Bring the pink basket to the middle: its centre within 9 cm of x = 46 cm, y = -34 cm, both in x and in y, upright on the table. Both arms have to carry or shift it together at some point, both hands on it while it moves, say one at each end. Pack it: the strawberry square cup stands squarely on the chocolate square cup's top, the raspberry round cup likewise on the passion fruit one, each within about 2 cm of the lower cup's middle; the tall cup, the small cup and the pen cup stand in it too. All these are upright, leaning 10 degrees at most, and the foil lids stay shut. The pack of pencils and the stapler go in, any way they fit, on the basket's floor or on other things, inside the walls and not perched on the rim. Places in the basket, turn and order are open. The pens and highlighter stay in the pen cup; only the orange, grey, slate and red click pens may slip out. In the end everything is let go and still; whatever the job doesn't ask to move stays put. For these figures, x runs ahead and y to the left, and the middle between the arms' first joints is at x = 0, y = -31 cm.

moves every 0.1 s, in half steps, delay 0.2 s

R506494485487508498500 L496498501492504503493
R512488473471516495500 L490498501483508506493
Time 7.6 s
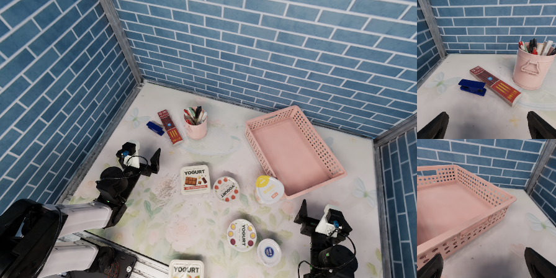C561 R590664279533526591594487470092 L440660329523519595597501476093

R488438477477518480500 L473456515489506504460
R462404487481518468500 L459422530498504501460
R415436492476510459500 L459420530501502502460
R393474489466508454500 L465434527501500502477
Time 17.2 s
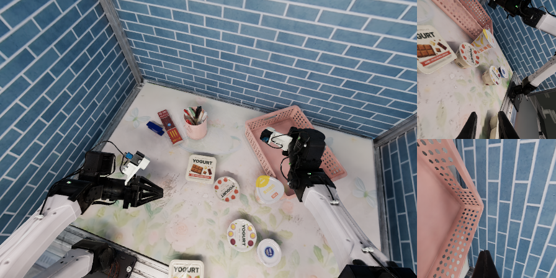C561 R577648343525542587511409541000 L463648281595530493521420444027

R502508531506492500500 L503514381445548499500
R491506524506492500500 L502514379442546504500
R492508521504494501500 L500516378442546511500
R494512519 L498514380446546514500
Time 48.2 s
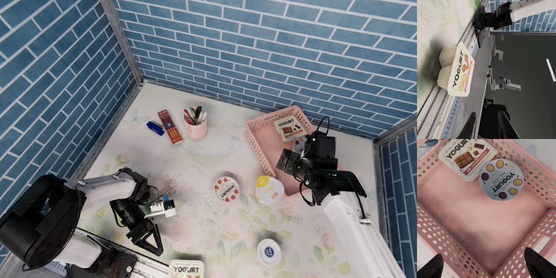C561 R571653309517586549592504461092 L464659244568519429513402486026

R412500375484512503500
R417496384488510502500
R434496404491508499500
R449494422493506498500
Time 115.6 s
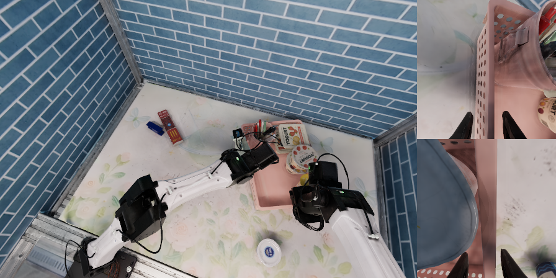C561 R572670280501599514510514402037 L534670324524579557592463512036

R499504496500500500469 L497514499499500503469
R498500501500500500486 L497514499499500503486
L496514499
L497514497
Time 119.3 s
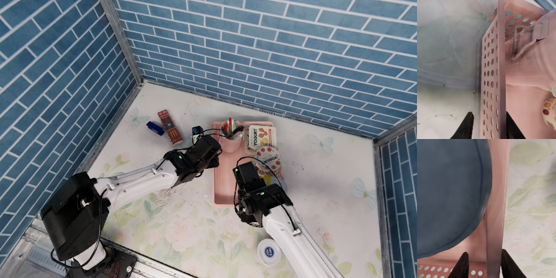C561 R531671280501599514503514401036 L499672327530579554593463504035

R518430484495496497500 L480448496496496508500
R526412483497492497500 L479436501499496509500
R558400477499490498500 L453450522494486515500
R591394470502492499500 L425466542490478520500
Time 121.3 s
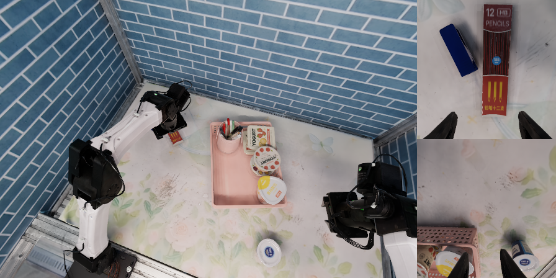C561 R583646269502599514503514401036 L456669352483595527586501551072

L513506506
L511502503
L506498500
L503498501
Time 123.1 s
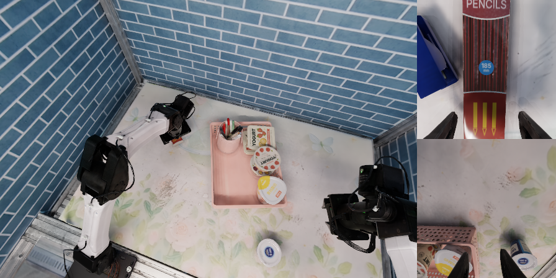C561 R582646269502599514503514401036 L459684355484594531586498550072

L489514493494502502500
L490512495494502502460
L492506496496502501460
L494506496496502501460
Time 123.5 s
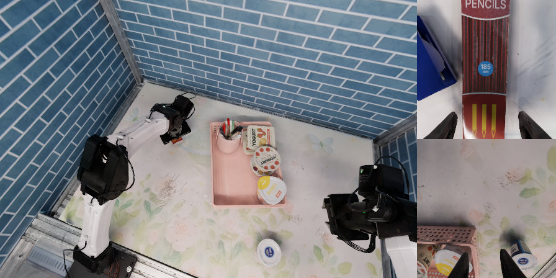C561 R582646269502599514503514401036 L458685356484594531586498550063

L496506495496500501460
L496504495496500501460
L499504496496500501460
L499504498
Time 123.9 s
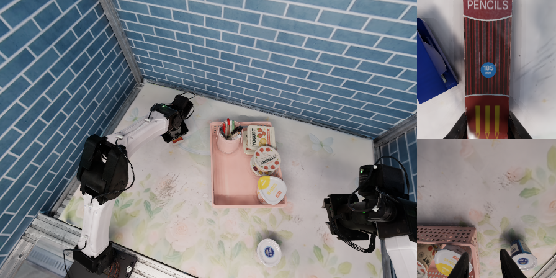C561 R582646269502599514503514401036 L458685356484594531587498550044

L499504498
L499504498
L499504498
L499504498
hold
L499504498
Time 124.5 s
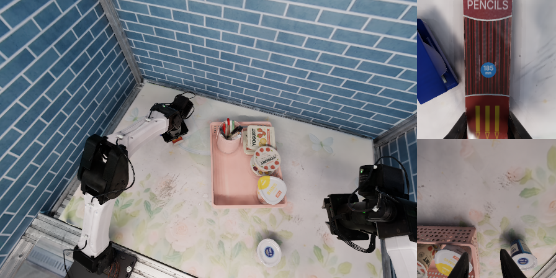C561 R582646269502599514503514401036 L458685356484594530587499550044

L499504498
L499504498
L499504498
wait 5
L499496496
L497490492498500501490
L498482494
L499474498
L499474498
L499476498
L501478497
L502480499
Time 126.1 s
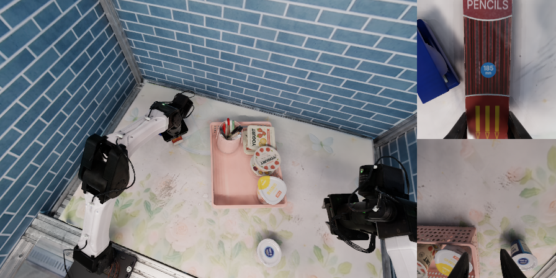C561 R582646269502599514503514401036 L458684356484594528587500550044

L502480499
L503482501
L503482503506500498490
L503482503506500498490
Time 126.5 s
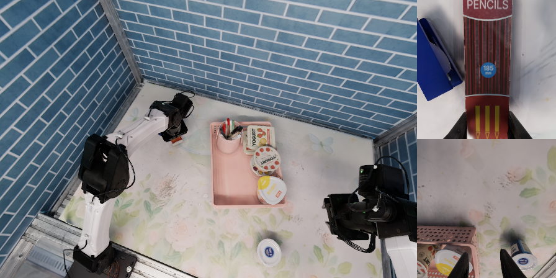C561 R582646269502599514503514401036 L457684355483595527587501550044

L503482503506500498490
L503484503
L503484503
L504484505506500498490
L504484507506500498490
L505486509508500497490
L505492509506500498490
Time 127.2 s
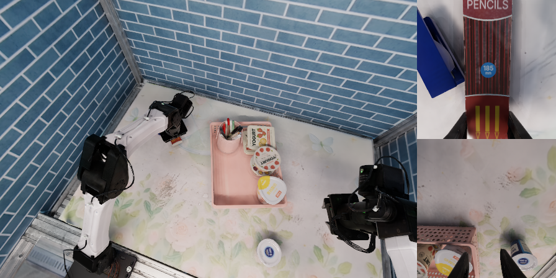C561 R582646269502599514503514401036 L457683354483595527587502550044

L503496508
L503500508
L502500506
L502500506
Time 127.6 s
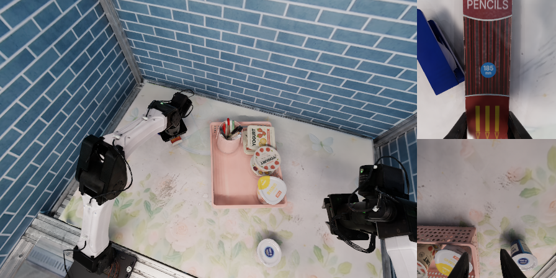C561 R582646269502599514503514401036 L457682354483595528587501550044

L499500504
hold
hold
L498486501497500503490
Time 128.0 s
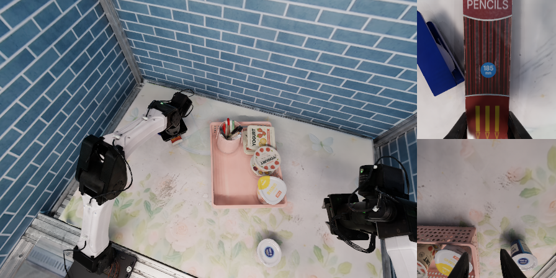C561 R582646269502599514503514401036 L457682355484594529587500550044

L497472497495498504490
L501448496497498503490
L503440489499496503490
L499428446495496504490
L499412408493498504490
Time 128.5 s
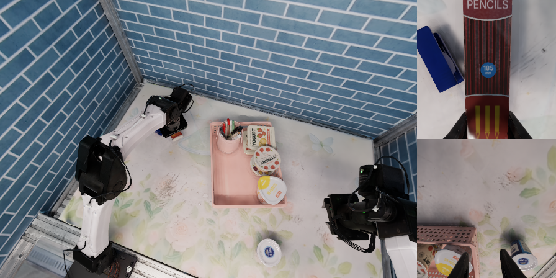C561 R582646269502599514503514401036 L458674357484594531586498551044

L500392378493498504490
L499384370493498504490
L497394370493498504490
L494412369491498505490
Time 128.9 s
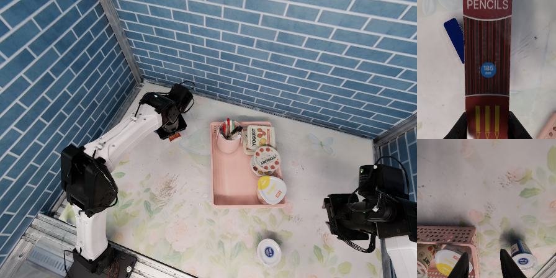C561 R582646269502599514503514401036 L460657343485594531586497551044

L506432365491500505490
L517440368493504504490
L537468363492512507490
L549494362491518509490
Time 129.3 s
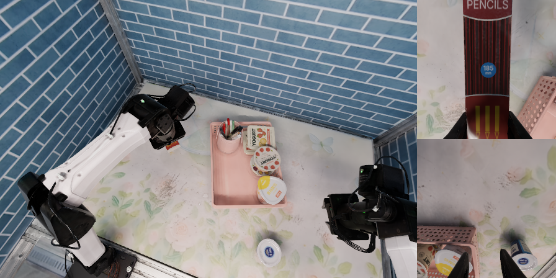C561 R582646269502599514503514401036 L463642327487594533587495549044

L574516374489524512490
L594526391491526511490
L612534425493526511490
L623546451494526513490
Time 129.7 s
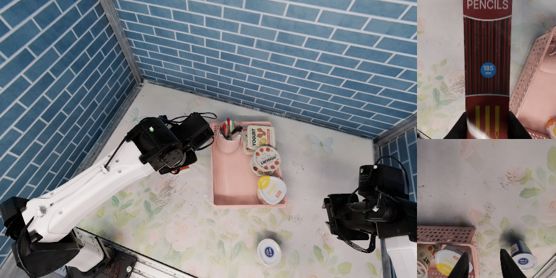C561 R582646269502599514503514401036 L475638306491594533593496537044

L626558473494522513490
L620564481494522515490
L599556486496518512490
L580548488496516512490
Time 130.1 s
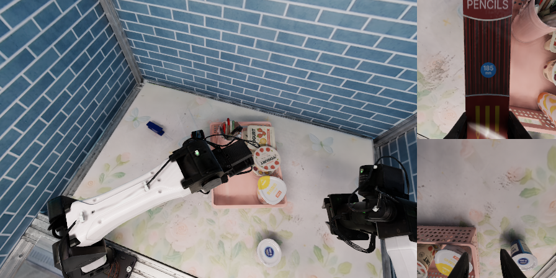C561 R582646269502599514503514401036 L500643297497594534598496520044

L560538491497512509490
L553532493499512509490
L527532493497508511490
L508532493496506514490
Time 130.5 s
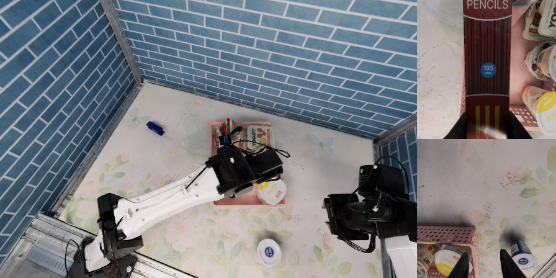C561 R582646269502599514503514401036 L513646297501594535599494515044

L491532492495504516490
L490530495496504514490
L492530496496504514490
L492530496496504514490
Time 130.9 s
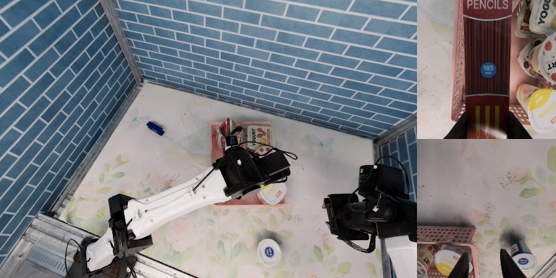C561 R582646269502599514503514401036 L516646297502594535599493513044

L492530496496504512490
L497522497497504509490
L497508497
L497502499
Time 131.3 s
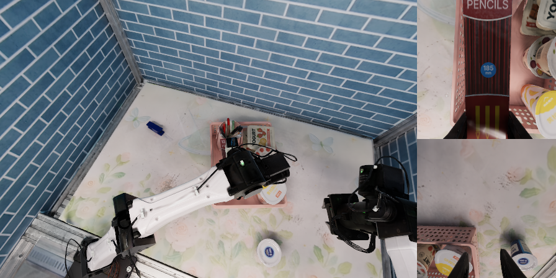C561 R582646269502599514503514401036 L516649296498594534599498512044

L499500498
hold
hold
L506512506503500495490
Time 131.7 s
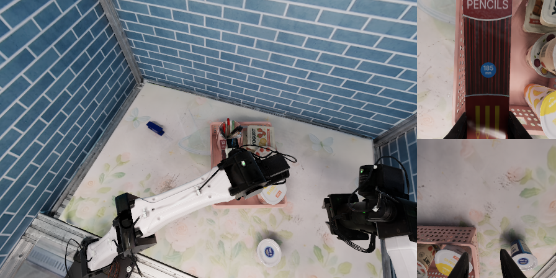C561 R582646269502599514503514401036 L515650296497594533599500511044

L513526513504500492490
L512536511501500491490
L514524510504500486490
L514514510505498484490
L513506508505498484490
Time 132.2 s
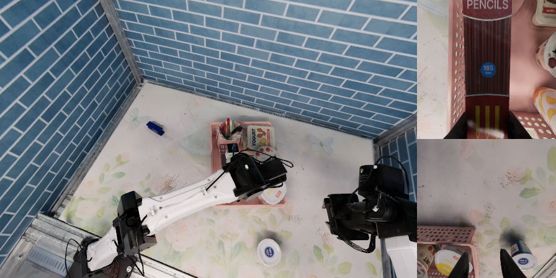C561 R582646269502599514503514401036 L515659296493595532599504510044

L514502510506498481490
L514504510505498484490
L511506509505498484490
L514508510505498484490
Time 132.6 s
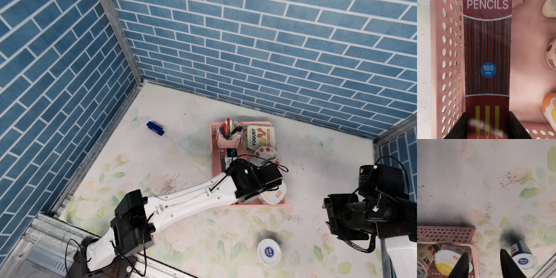C561 R582646269502599514503514401036 L515667296493595532599505510044

L511512509506498485490
L511510509506498485490
L514510510506498485490
L512512511506498485490
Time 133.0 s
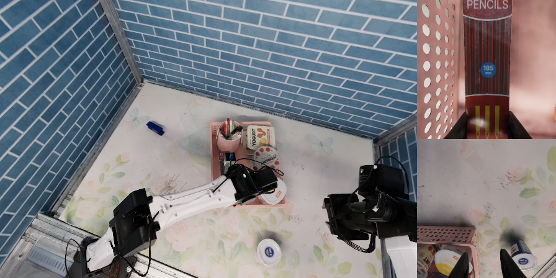C561 R582646269502599514503514401036 L515675296493595532599504510044

L512516511504498486490
L511520509504498488490
L507520508503498491490
L502526506502498493490
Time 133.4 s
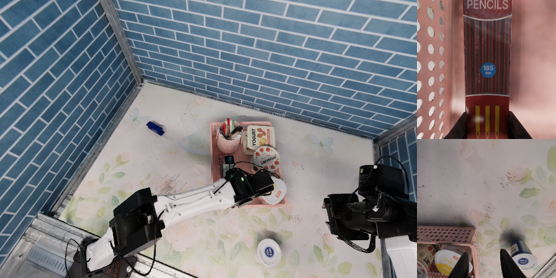C561 R582646269502599514503514401036 L515681296494595532599503510044

L502516506501498496490
L501508504
L501506502
L501506504
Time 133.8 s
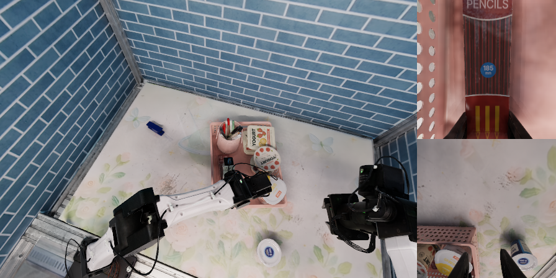C561 R582646269502599514503514401036 L515684296495594533599501510044

L501506504
L501506502
L502506499499498496514
L501506497499500496514
L501506497499500496512
hold
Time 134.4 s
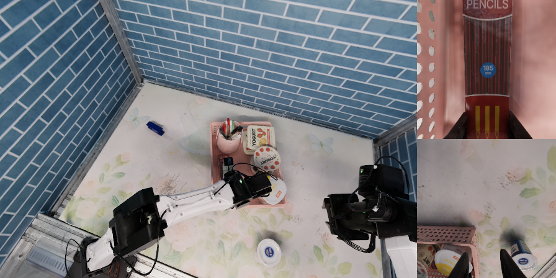C561 R582646269502599514503514401036 L515684296496594534599501510050

L502494499
L502492499
L497492497498500501500
L492494494497500503500
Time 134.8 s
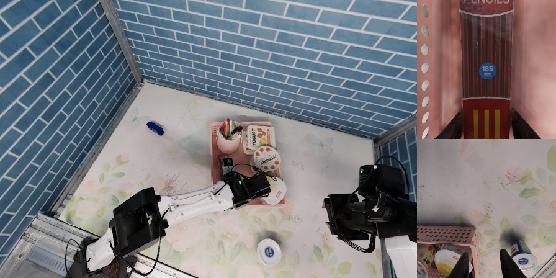C561 R582646269502599514503514401036 L515686296496594534599500510056

L487476494495500504500
L485460492496500506500
L478434490494500508500
L477410493497500509500
L478374499
L478348505501498502500
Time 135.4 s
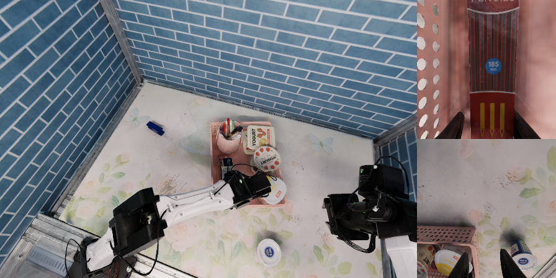C561 R582646269502599514503514401036 L514683295493595531599504510056

L465336528503494495500
L447340549504490492500
L409378575503482497500
L388414588502478499500
